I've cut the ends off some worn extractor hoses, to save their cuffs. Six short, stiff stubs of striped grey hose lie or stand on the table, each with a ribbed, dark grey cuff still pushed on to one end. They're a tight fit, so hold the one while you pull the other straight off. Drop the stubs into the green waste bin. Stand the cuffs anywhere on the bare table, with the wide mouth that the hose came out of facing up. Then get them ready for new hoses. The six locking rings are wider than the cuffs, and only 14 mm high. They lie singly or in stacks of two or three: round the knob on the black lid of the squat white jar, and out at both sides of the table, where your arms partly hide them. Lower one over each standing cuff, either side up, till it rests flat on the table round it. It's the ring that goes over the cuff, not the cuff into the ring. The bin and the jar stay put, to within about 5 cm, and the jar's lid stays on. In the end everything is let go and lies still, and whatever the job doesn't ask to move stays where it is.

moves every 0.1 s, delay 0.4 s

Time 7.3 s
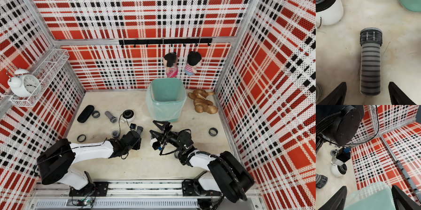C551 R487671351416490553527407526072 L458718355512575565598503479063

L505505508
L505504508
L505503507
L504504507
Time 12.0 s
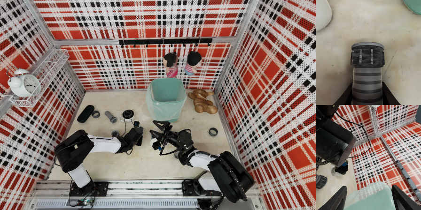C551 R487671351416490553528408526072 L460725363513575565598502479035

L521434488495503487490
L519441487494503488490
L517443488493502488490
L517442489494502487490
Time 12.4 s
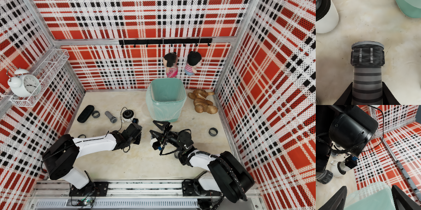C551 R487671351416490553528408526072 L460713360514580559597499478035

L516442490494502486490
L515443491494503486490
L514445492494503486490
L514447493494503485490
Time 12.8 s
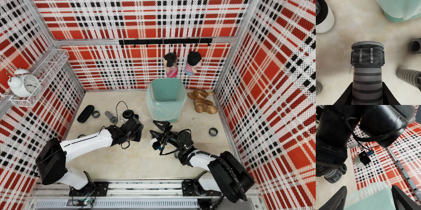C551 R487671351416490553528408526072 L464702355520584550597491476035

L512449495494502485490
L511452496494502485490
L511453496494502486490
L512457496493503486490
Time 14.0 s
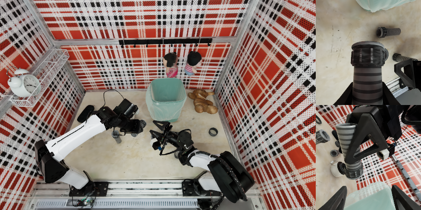C551 R487671351416490553528408526072 L470678347540589519591463479035

L508476504503501492490
L509476505505500492490
L509476507505500492490
L509476507506500492490
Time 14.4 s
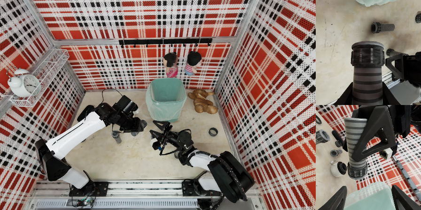C551 R487671351416490553528408526072 L471675345544589511589458482035

L509476507506500492490
L507479507506500493490
L505484506505500494490
L503489504504500496490
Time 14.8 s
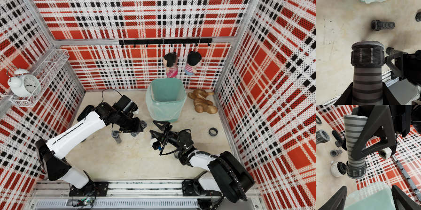C551 R487671351416490553528408526072 L471675345545589510589457483035

L501491502503500497490
L500493501502500498490
L500494500
L499496500
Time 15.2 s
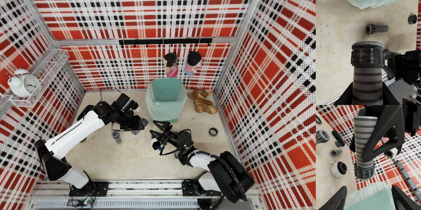C551 R487671351416490553528408526072 L473671346549587512587454481035

hold
hold
hold
hold
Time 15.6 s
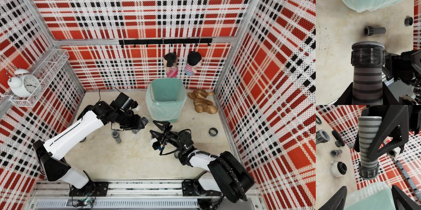C551 R487671351416490553528408526072 L473669347551585514586452480035

R493498504501498500500
R485497508501496501500
R475494514502494501500
R468489519503493502500
R470486518504493503500
R473487515504494504500
R479491509503495503500
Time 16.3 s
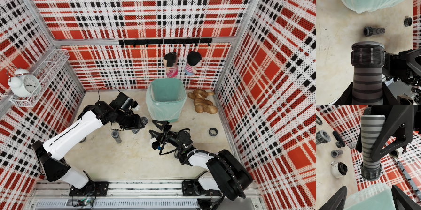C551 R485672352415490551527408527072 L473669347551585514586452480035

R482493504502496502500
R488494502501497502460
R492495503501498501460
R495499504500500501460
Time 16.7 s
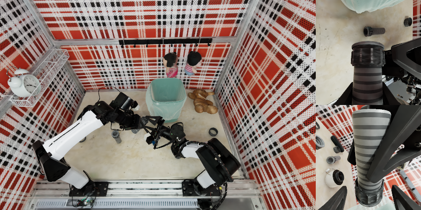C551 R476669357412488545527407526072 L473669347551585514585452480035

R496498505500500501460 L500502499
R496498505500500501460 L500502499
R496497505500500501460 L500502499
R499499508 L499501495
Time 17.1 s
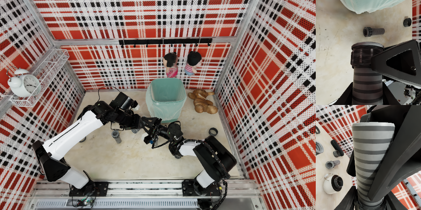C551 R473668356410486542526407526044 L473669347551585514585452480035

R502500509 L498499491
R505502512 L496497487
R507503514 L495496483
R509506517 L495496481
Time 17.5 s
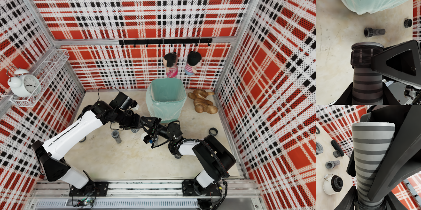C551 R472668357410486541526407526044 L473669347551585515586452481035

R509509517 L495499480
R509510515498502499490 L495500481
R507508511 L495502484
R510506512497501500490 L497501488499500500490
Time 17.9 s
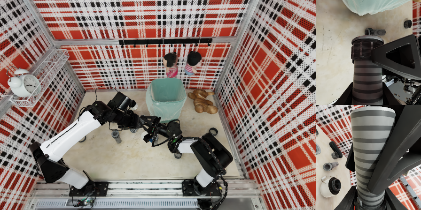C551 R472667359409484539527407525044 L471667346551585517586452481035

R514506516496502500490 L498498490501500500490
R524506515491504501490 L507494505505501498490
R530507512487505502490 L514492521509501497490
R528508506486505502490 L517491528510501497490
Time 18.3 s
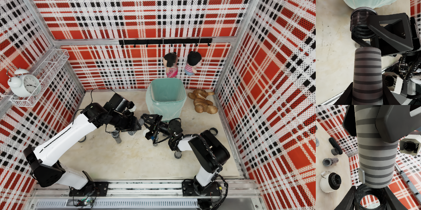C551 R474670363410485541527407526044 L470665342552584516585452479035

R531510500484505503490 L523488538513501496490
R533511498483505504490 L525487542515502495490
R536515500481506504490 L526486545516502495490
R537518501481507505490 L526484548517502495490
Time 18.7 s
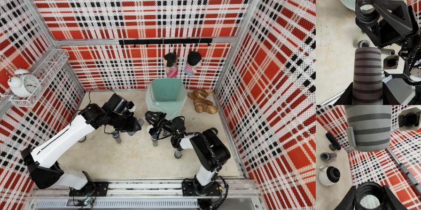C551 R481670369413486547531410531044 L471662342554583517584451477035

R536521500481507505490 L526482550518502494490
R534523499481506506490 L526483550518501494490
R534523499481506507490 L526484550518501494490
R533523499482506507490 L527484550518501494490
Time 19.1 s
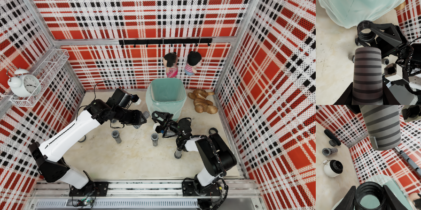C551 R490672370417489554537416540044 L478658351558578524580449469035

R532522499483506508490 L527483550518502494490
R532522499484506508490 L527484550518502494490
R532523500485506509490 L527485551519502494490
R531526500484506509490 L526487550519501494490
